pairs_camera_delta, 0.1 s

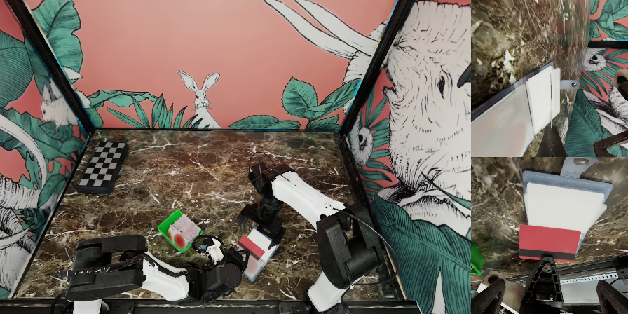R 62 242 806, -24 80 54, 84 45 -30, 93. L 33 301 828, 57 -25 79, 32 -82 -48, 0. Camera 881, 1 -63 -77

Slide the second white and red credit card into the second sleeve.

R: position x=-3 y=+14 z=-1 rotation rx=-3.6 ry=+3.9 rz=+3.9 grip=+1 | L: position x=+8 y=-11 z=-12 rotation rx=+2.0 ry=+2.9 rz=-2.1 grip=-1
